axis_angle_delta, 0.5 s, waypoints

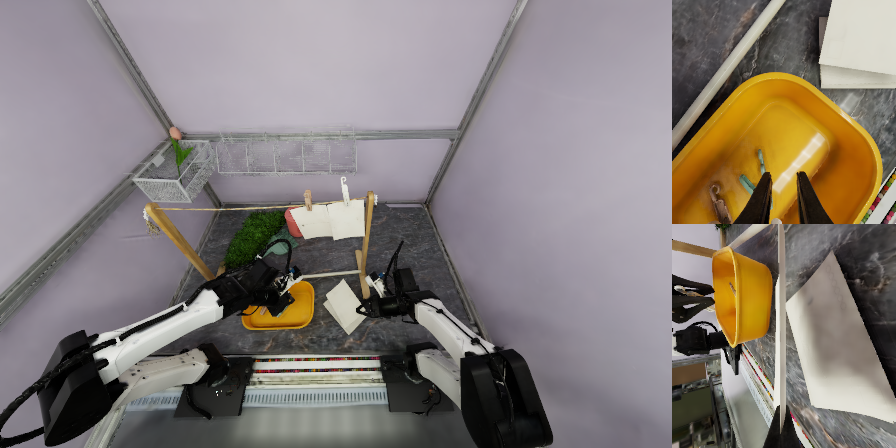R 157 -143 81, 5 85 -53, 15 -53 -84, 1. L 193 96 97, 23 -43 -88, -76 -64 11, 17. Camera -49 -63 792, 64 0 -77, -1 -100 0

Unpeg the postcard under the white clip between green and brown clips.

right position: -0.8 -0.3 -1.7; rotation: 0.38 0.76 0.52 10.7; gripper: 0.0
left position: 2.0 -0.1 -5.8; rotation: 0.78 -0.46 0.43 7.6; gripper: 0.7
